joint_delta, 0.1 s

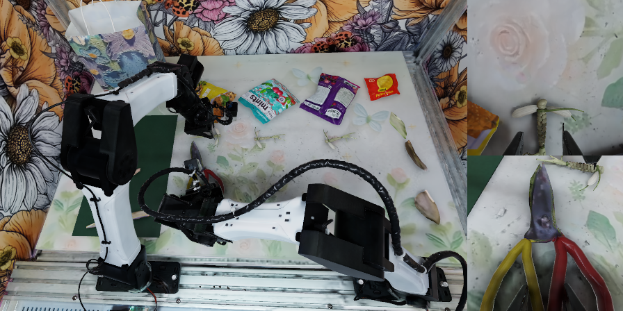R joints 77 131 91 -23 40 51, 224 162 23, 71 17 -68, 26 -96 4, 29. L joints -14 122 92 -56 17 74, 397 152 41, 0 -30 -95, -100 -2 1, 34. Camera -20 30 702, 45 7 -89, 3 -100 -6

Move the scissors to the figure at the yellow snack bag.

R501501500498507501471 L500500500500500500501
